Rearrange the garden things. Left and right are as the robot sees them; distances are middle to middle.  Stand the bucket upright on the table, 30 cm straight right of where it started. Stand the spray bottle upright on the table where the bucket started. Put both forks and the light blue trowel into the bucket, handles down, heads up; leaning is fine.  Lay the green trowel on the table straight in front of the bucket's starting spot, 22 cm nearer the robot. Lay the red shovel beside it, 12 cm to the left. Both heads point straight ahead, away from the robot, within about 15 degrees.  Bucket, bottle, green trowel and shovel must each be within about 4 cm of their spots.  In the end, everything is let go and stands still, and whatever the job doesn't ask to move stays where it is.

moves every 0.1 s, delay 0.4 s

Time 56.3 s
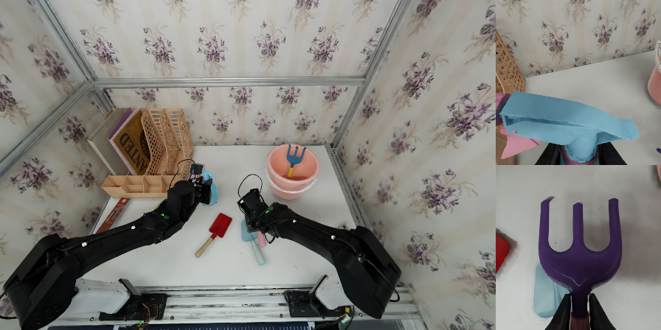C550 R512684330493591540599500517016 L467654363525531592596500473032

R523501490506511501490 L521493529505510496490
R521505491506511501490 L520494528505510496490
R524509488505511500490 L520494532505510496490
R517503494505509501490 L515494523505508496490
R509502500506508502490 L513497515505507497490
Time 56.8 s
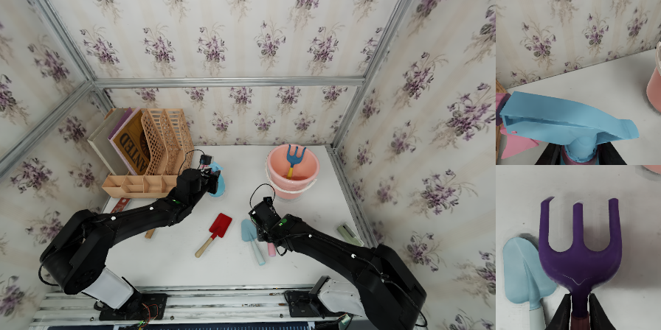C550 R522686324496591542600501508016 L473657375534531589594499465032

R506504501506508502490 L512498511505507496490
R506508500506507501490 L511499512506507496490
R505507500505507501490 L509499512505506497490
R504504502505505501490 L508494511506505497490
R503503503504504501490 L508492508506504497490
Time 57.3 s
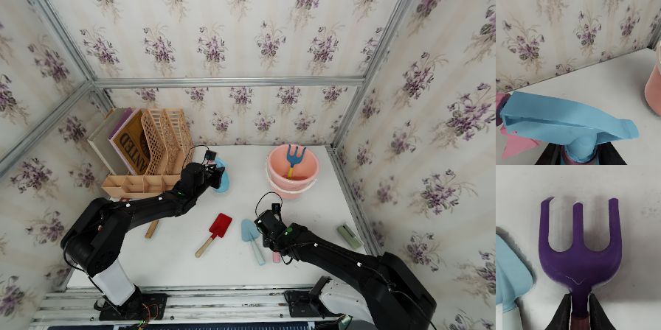C550 R528691320501590544600500498016 L477660382541531586591497458032

R503503503504503500490 L507494507506503497490
R503505502503503500490 L506497507505502497490
R503506502503503499490 L505500506504502497490
R503504501503502499490 L504501505504502497490
R503501501503502500490 L504501504503502498490
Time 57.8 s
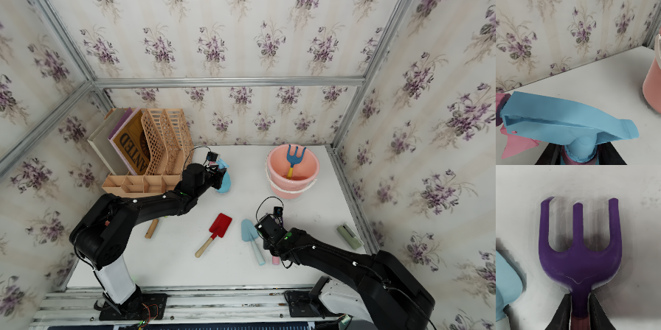C550 R529695320501589546600502494016 L479663384545530584589497454032

R503499500 L503500504503501498490
R504499500 L502500503502501498490
R504499499 L502500503
R504499499 L502500503
R504498499 L502500503
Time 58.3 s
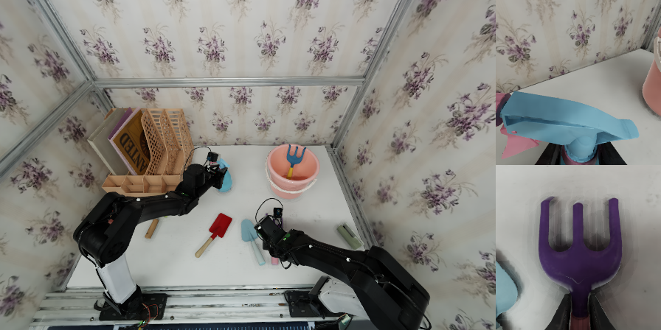C550 R529697320501588547600502493016 L479664384546528584588497453032

R503498499 L501500502
R502498499
hold
hold
hold
